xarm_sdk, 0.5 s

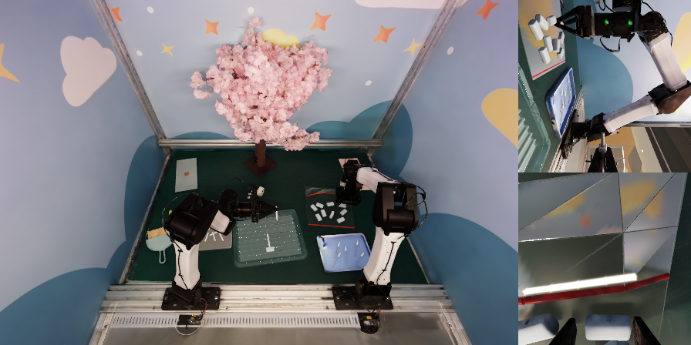R 382 -330 17, -2 0 -100, -17 -99 1, 48. L 289 5 136, -1 -100 0, 2 0 100, 4. Camera -128 66 883, 63 0 -77, 0 -100 0
right.set_servo_cartesian([381.7, -330.2, 16.9, 179.6, 1.0, -9.8])
right.set_gripper_position(421)
left.set_servo_cartesian([289.2, 5.2, 135.7, 90.3, 1.2, -0.7])
left.set_gripper_position(36)

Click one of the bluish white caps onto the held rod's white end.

right.set_servo_cartesian([381.8, -331.2, 20.6, 179.6, 1.0, -9.8])
right.set_gripper_position(217)
left.set_servo_cartesian([289.4, 5.2, 135.9, 90.3, 1.2, -0.8])
left.set_gripper_position(6)
